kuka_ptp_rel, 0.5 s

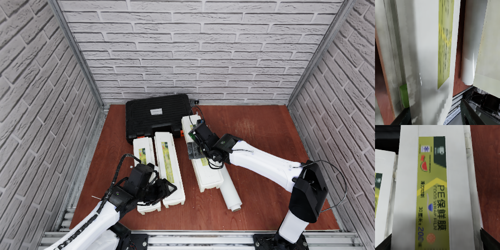R joints 49 101 85 -41 19 30, 338 -1 169, 57 17 -80, 24 -97 -3, 88. L joints -29 47 25 -28 25 -56, 170 125 106, 30 -65 -70, 16 -68 71, 52. Camera -111 63 885, 62 -1 -78, 0 -100 1

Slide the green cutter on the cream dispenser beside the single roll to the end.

R: PTP_REL {A1 2.48, A2 2.75, A3 -5.09, A4 8.00, A5 0.90, A6 1.86}
R: GRIP(76.4)
L: PTP_REL {A1 11.26, A2 16.72, A3 7.80, A4 3.71, A5 6.42, A6 10.05}
L: GRIP(52.3)
